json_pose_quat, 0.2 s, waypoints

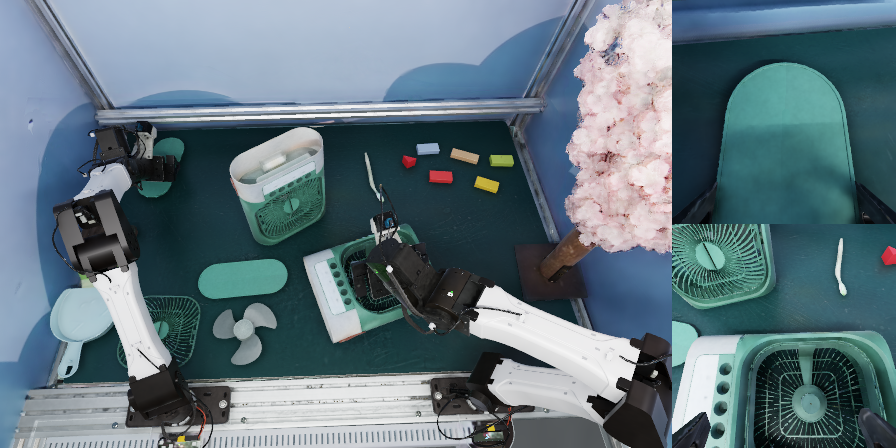R 233 -101 169, 68 25 -69, 29 -95 -5, 95. L 608 448 21, 68 -11 -72, -12 -99 3, 88. Camera -106 -4 894, 50 -2 -86, -4 -100 0
{"right": {"position": [0.233, -0.101, 0.169], "rotation": [0.081, -0.910, -0.128, -0.387], "gripper": 0.095}, "left": {"position": [0.608, 0.448, 0.021], "rotation": [0.036, 0.927, -0.053, 0.371], "gripper": 0.088}}

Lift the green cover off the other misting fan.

{"right": {"rotation": [0.080, -0.910, -0.128, -0.386], "gripper": 0.096}, "left": {"position": [0.609, 0.456, 0.018], "rotation": [0.023, 0.926, -0.048, 0.374], "gripper": 0.084}}
